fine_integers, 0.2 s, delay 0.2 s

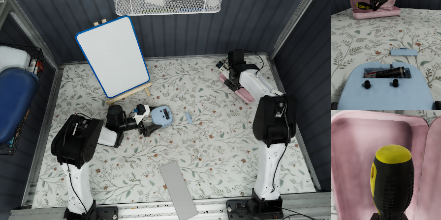R 555 -352 42, 41 -37 -83, 50 -67 55, 16. L 387 51 37, 28 -94 -18, -96 -28 1, 87. Camera 19 10 836, 45 0 -89, -5 -100 -2
55514,-35197,4156,24555,8614,3729,1641,38681,5129,3730,15728,-11685,12981,8747

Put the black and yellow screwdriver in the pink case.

55683,-35818,2826,24574,8493,3270,0,38167,5069,3418,15736,-11709,12814,7726
